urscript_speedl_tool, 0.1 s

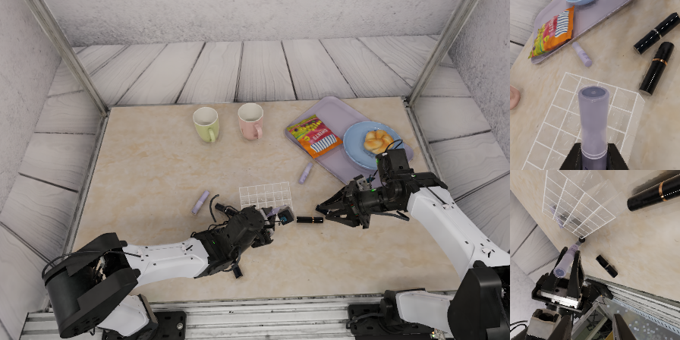R 175 714 323, -79 61 7, 48 69 -55, 31. L 32 770 341, 52 52 68, 45 51 -73, 16. Camera 873, -1 85 53, 100 1 0

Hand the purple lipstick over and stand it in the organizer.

speedl(in_tool([0.002, -0.002, 0.036, 0.25, -0.22, 0.24]), a=5) # right
rq_move(171) # right
speedl(in_tool([0.020, 0.013, 0.021, -0.08, 0.32, 0.38]), a=5) # left
rq_move(255) # left
